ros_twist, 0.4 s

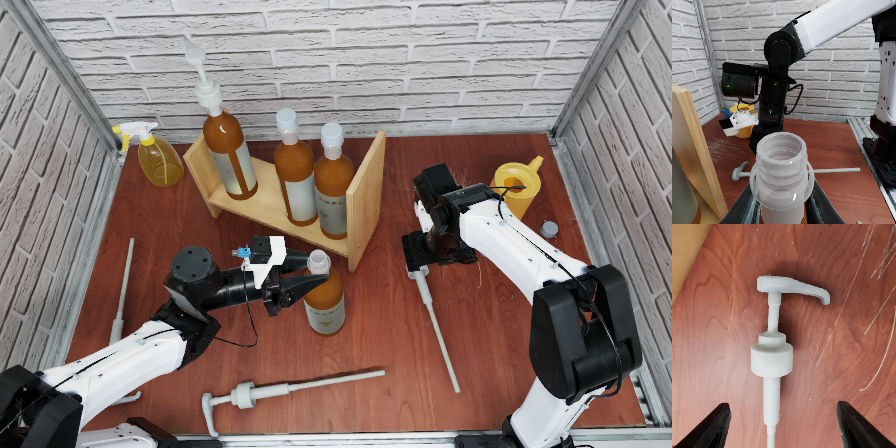R 346 -191 95, 15 5 -99, 19 -98 -2, 74. L 256 22 252, 19 -98 1, -98 -19 0, 29. Camera -49 -22 892, 52 2 -86, -2 -100 -3

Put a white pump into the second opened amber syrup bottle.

right_twist: {linear: {x: -0.009, y: 0.022, z: 0.002}, angular: {x: 0.00, y: 0.06, z: 0.01}}
right_gripper: {position: 0.075}
left_twist: {linear: {x: 0.000, y: 0.000, z: 0.000}, angular: {x: 0.00, y: 0.00, z: 0.00}}
left_gripper: {position: 0.000}
